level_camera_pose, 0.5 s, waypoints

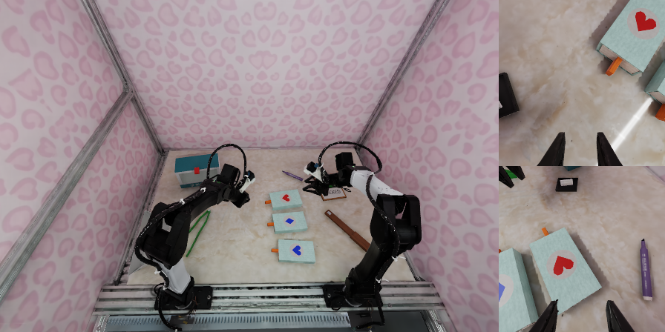R 253 771 523, -72 64 26, 36 4 93, 43. L -22 804 478, 46 83 32, 69 -11 -72, 29. Camera 893, 0 77 64, 100 0 0
R563693381428564526536504593043 L494701370546583532569489428029

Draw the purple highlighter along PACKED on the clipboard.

R564700411433565537550501587038 L483705390519592533591496458031
